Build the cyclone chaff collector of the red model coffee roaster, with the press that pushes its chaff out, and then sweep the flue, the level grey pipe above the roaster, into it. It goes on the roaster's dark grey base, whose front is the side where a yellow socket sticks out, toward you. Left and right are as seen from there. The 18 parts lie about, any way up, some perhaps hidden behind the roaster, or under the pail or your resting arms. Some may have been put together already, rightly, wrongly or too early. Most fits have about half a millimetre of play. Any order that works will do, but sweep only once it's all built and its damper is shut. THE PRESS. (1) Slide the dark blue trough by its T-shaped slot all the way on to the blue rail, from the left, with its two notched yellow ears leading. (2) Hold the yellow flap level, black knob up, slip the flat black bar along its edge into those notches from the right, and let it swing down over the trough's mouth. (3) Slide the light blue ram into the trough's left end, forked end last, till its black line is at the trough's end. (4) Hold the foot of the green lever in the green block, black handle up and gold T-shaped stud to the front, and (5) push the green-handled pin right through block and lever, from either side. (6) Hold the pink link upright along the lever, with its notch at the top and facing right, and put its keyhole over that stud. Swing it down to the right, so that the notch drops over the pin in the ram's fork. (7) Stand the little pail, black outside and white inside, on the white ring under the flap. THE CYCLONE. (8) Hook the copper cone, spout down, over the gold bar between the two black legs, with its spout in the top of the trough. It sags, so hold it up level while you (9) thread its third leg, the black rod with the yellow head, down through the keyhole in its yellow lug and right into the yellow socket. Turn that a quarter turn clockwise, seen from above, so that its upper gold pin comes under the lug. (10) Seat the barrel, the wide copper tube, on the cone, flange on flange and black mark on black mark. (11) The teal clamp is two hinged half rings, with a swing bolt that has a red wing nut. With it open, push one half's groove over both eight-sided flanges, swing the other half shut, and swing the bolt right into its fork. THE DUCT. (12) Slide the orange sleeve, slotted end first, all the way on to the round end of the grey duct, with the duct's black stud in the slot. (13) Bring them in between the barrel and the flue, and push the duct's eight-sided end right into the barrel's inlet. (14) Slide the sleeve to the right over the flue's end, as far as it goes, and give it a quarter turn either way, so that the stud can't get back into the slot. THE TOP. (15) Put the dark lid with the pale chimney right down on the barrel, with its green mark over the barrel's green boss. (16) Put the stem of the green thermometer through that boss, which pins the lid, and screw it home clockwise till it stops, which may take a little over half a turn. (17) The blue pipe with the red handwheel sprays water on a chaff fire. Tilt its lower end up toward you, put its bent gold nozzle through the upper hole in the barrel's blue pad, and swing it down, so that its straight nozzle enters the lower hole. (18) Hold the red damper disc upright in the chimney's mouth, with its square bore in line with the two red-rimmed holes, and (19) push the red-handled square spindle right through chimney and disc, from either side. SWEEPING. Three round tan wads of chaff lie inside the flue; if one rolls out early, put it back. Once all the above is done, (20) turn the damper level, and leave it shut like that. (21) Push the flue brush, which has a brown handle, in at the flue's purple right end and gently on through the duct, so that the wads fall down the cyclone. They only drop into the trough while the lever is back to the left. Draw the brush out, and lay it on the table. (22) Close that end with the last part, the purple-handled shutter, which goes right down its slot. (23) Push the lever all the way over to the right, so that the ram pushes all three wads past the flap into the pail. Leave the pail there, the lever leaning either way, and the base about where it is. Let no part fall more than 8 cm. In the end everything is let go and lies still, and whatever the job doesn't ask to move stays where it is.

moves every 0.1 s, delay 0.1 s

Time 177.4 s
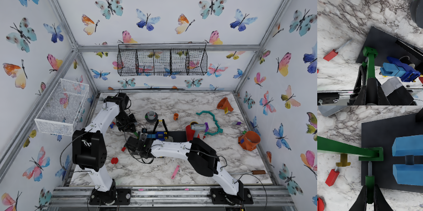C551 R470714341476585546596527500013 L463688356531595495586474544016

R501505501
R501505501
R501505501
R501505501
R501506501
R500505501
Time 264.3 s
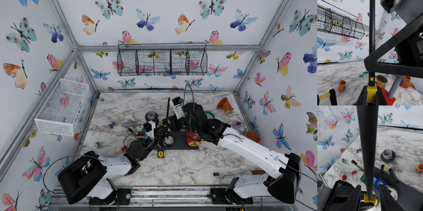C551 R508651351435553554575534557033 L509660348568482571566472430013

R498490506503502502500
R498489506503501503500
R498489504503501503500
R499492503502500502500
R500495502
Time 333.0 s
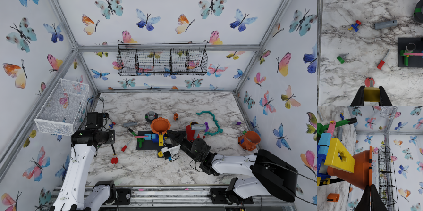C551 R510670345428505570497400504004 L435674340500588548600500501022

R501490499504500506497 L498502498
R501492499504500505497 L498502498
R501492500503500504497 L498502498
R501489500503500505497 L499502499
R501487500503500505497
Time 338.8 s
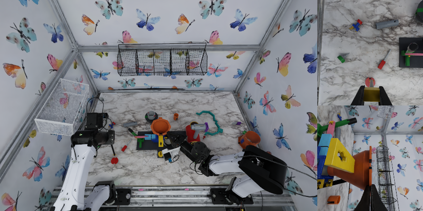C551 R510673345428499570501400500004 L435675339499588547600500502022

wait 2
R499501499500500501497
R499504499500500500497
R500506500
R500506501
R500505501
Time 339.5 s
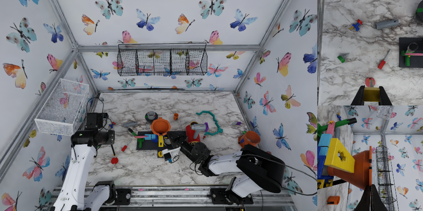C551 R510673345428498570502400499004 L435675339499588547600500502022

R499505501
R500504501
R500504501
R499504501
R499504501
R500504501
R500504501
R500504501
R499504501
R500504501
R500504501
R500504501
R499504501
R499504500
R499504500
R499504501 L510493491497507497490
R499504501 L521486482493514494490
R499504501 L519486483493513495490
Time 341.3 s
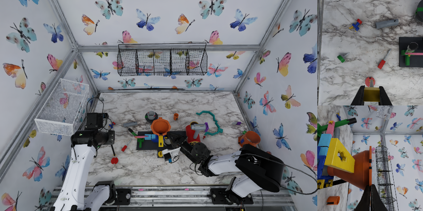C551 R510673344428497570502400499004 L435674338500589546600499501022

R499504501 L524475484495519495490
R499504501 L528470484495523495490
R499504501 L534461485497528495490
R499504501 L536457485499531495490
R499504500 L537461484500532495490
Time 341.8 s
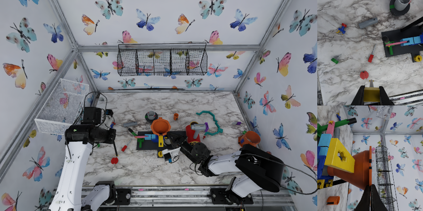C551 R510673344428497570502400499004 L443662336515589543597495478022

R499504500 L537464484499531496490
R499504501 L538467486500531496490
R499504501 L539469488501530496490
R499504501 L539473490502529495490
R499504500 L540475491502528495490
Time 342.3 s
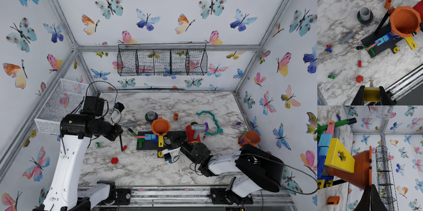C551 R510673344428497570502400499004 L457647334532586539583494445022

R499504501 L541477493503528494490
R499504501 L543478494503528494490
R499504501 L545480495504529494490
R499504500 L547481496505529493490
R499504501 L534487496503521494490
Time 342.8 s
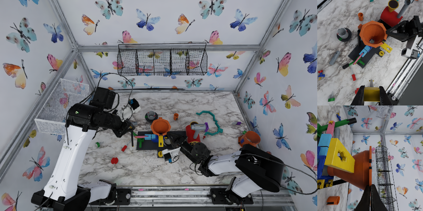C551 R510673344428497570502400499004 L472639334548582530559494420022

R500504501 L535489497504521493490
R500504501 L540488499505523493490
R499504500 L535488499505520493490
R499504500 L538490501505521492490
R499504500 L540491499505523492490
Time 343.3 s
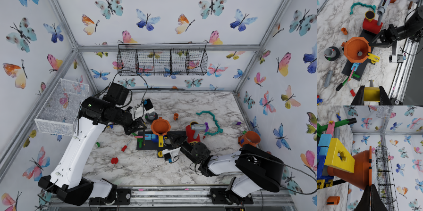C551 R510673344428497570502400499004 L485637334558579519537495407022

R499504501 L534491499505519493490
R499504501 L535493498505520493490
R499504501 L532494497504519493490
R499504500 L533494497504519493490
R499504501 L529495498504517494490
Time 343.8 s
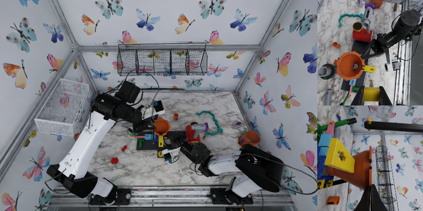C551 R510673344428497570502400499004 L496638334564576509517497401022

R500504501 L524495499504514494490
R500504501 L516497499503510495490
R499504500 L511499499503507495490
R499504500 L508500498502505496490
R499504500 L506503497500504497490
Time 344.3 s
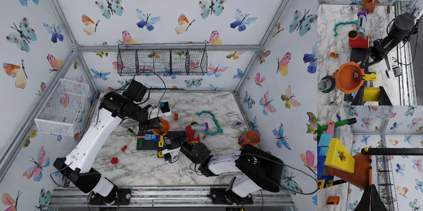C551 R510673344428497570502400499004 L502639335567574504506500400022

R499504501 L505502495500504497490
R500504501 L504502494500504497490
R500504501 L503502492500504497490
R499504500 L502500491500504497490
R499504500 L502496492500503496490
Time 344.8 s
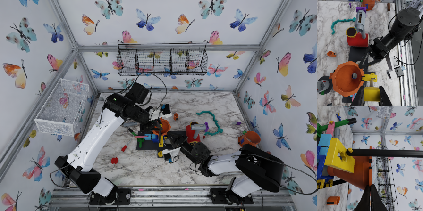C551 R510673344428497570502400499004 L502643335566575503506499400022

R499504500 L503495492500503497490
R500504501 L503495493500503497490
R500504501 L503495493500503497490
R500504501 L503495493500503497490
R499504500 L503495493500503497490
R499504500 L503495494499503497490
R499504500 L502496495500503497490
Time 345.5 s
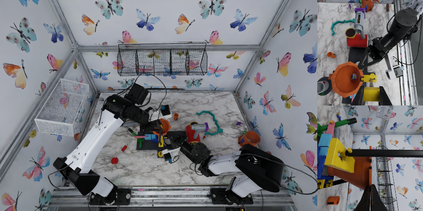C551 R510673344428497570502400499004 L503642334567574503505499400022

R499504501 L501498497
R499504501
R500504501
R499504500
R499504500
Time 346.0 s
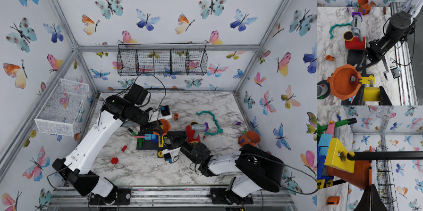C551 R510673344428497570502400499004 L503641333569572501502499400022

R499504500
R500504501
R500504500
R500503499
R500504499
R500504500
R500504500
R500503500
R500504500
R500504500
R500503500
R500504500
R501504499
R501504499
R502504498
R502504498498500499498
R502504498
R502504498
R502503498
R502498498
R502499498
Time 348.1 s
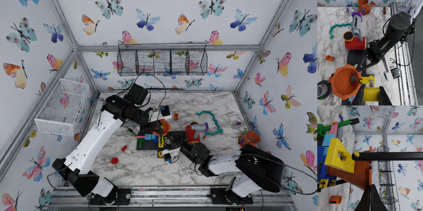C551 R510675344428500570501400501004 L503642333569572501502499400022

R502499498
R502499498
R502499498
R501499499
R501498499
R501498499
R501498499
hold
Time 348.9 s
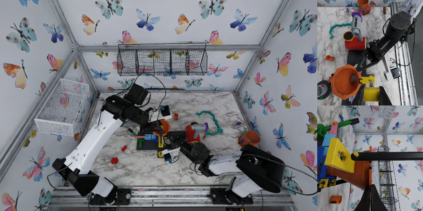C551 R510674344428500570501400501004 L503642333569572501502499400022

R501498499
R501498499
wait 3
L500501501
L501502502
L500502502
L500503502
L500503502
L501504501
L500502501
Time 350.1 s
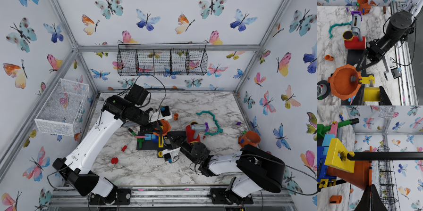C551 R510674344428500570501400501004 L503643333569573500502499400022

L500502501
hold
L500500501
hold
L499499500
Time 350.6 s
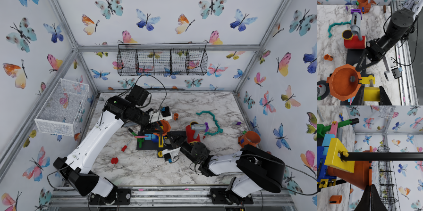C551 R510674344428500570501400501004 L503644333569573500502498400022

L499500500
hold
L499498499
L499497499
L499497499
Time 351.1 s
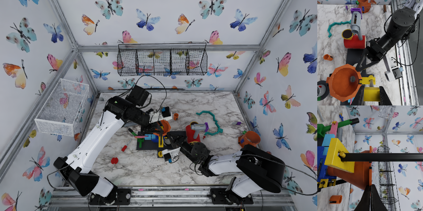C551 R510674344428500570501400501004 L503645333568573500502498400022

L499497499
L499498499
hold
hold
hold
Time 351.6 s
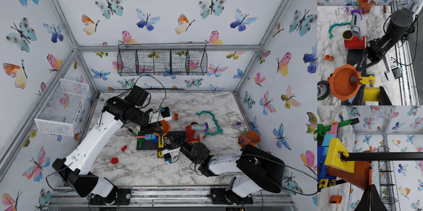C551 R510674344428500570501400501004 L503644333569572501502500400022

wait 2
L500501501
L501501501
L501502501
L501502501
L501502500
L501502500
hold
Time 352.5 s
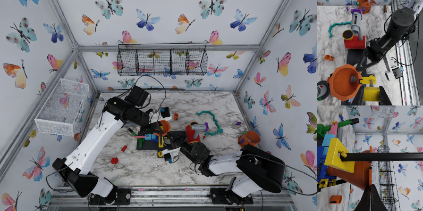C551 R510674344428500570501400501004 L503645333569573501502499400022

L500501500
L500501500
hold
L500501500
L500500500
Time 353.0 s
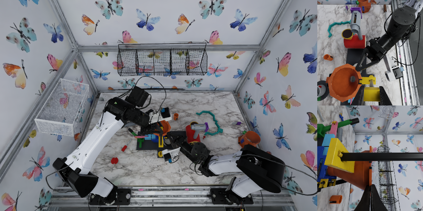C551 R510674344428500570501400501004 L503646333569573500502499400022

L500501499
hold
L500500500
L501500500
L500501500
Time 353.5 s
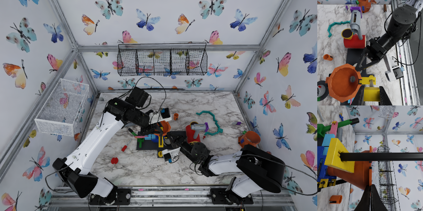C551 R510674344428500570501400501004 L503646333569573500502499400022

L501501500
L501500501
L502501502501500500490
L502504502502500499490
L502506502
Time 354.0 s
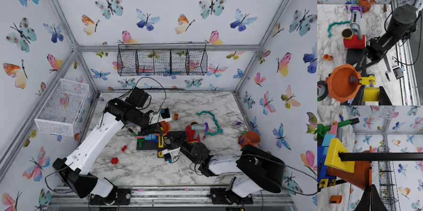C551 R510674344428500570501400501004 L503647333569573500502499400022

L502507502
L502505502
L502506503
L502506503
L502506503
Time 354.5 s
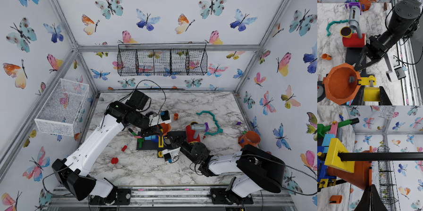C551 R510674344428500570501400501004 L503650333569573501502499400022

L502506503
L502505502
L502505502
L502506502
L502506503
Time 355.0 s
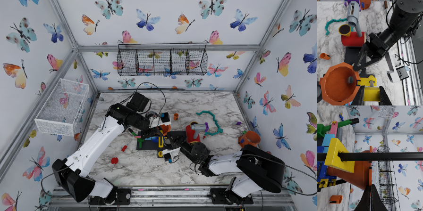C551 R510674344428500570501400501004 L503654333569572501502499400022

L502506503
L502506503
L502506502
L502506502
L502506503
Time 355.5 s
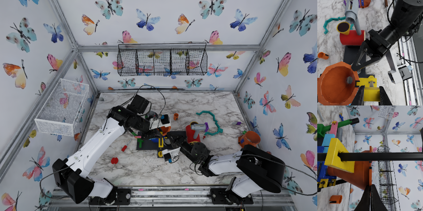C551 R510674344428500570501400501004 L503657333569572500502499400022

L502506503
L502506503
L502506503
L502506502
L502506502
